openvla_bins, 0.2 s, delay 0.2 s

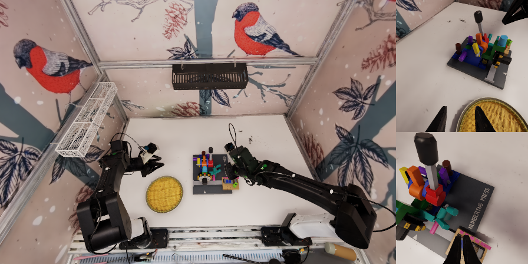R 144 164 817, -32 7 95, 89 -31 32, 2. L -176 139 796, 77 2 64, 46 68 -57, 32. Camera 883, -1 -64 -77

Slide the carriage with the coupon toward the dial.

145 138 131 132 111 113 2 128 128 128 128 128 128 91
